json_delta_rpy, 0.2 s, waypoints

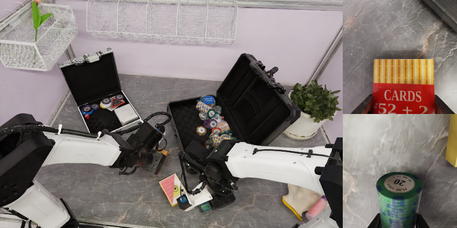R 143 -107 35, -1 -6 -100, 90 44 -4, 38. L 267 103 30, 46 -19 -87, -40 -92 -1, 64. Camera -119 0 721, 66 7 -75, 10 -99 0

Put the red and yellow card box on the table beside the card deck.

{"right": {"position": {"x": 0.5, "y": 10.2, "z": 1.1}, "rotation": {"roll": 2.8, "pitch": -0.4, "yaw": 0.0}, "grip": 0.22}, "left": {"position": {"x": 3.0, "y": -6.2, "z": -1.5}, "rotation": {"roll": -1.2, "pitch": -1.3, "yaw": -0.5}, "grip": 0.58}}
